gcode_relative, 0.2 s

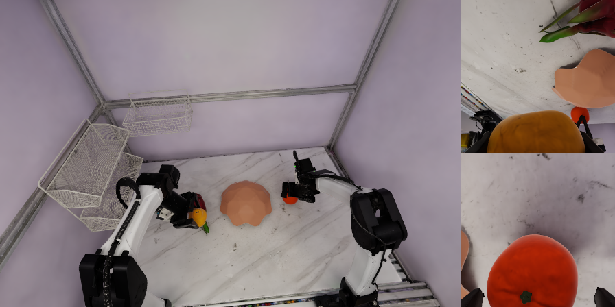R 409 -235 56, 32 11 -94, -18 -97 -18, 92. L 279 182 189, -2 -47 -88, 99 -11 4, 66. Camera -79 64 869, 70 -3 -72, -8 -100 -3

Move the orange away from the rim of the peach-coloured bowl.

T1 G91 G1 X-7.1 Y-4.1 Z12.7 A-1.3 B-0.6 C1.5 S92.6
T2 G91 G1 X12.1 Y-24.8 Z-5.5 A-1.6 B-0.2 C-2.3 S45.9
